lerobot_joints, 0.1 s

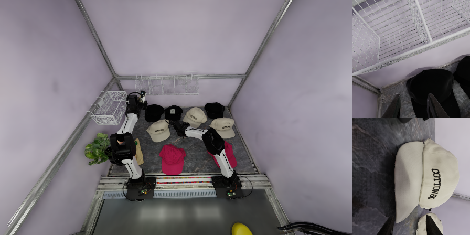R joints 43 131 93 -22 55 -32, 463 -59 56, 76 -41 -50, 42 -28 86, 42. L joints 5 107 92 -6 10 23, 573 328 274, 93 -9 -36, -21 -93 -31, 31. Camera -104 60 872, 63 -1 -77, -2 -100 0
{"right_j1.pos": 42.9, "right_j2.pos": 131.1, "right_j3.pos": 92.8, "right_j4.pos": -22.1, "right_j5.pos": 54.7, "right_j6.pos": -31.7, "right_grip.pos": 46, "left_j1.pos": 5.1, "left_j2.pos": 106.6, "left_j3.pos": 91.8, "left_j4.pos": -5.6, "left_j5.pos": 10.4, "left_j6.pos": 23.1, "left_grip.pos": 34}

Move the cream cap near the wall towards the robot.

{"right_j1.pos": 42.4, "right_j2.pos": 132.4, "right_j3.pos": 92.1, "right_j4.pos": -19.0, "right_j5.pos": 54.1, "right_j6.pos": -32.4, "right_grip.pos": 45, "left_j1.pos": 5.1, "left_j2.pos": 106.6, "left_j3.pos": 91.8, "left_j4.pos": -5.6, "left_j5.pos": 10.4, "left_j6.pos": 23.1, "left_grip.pos": 34}
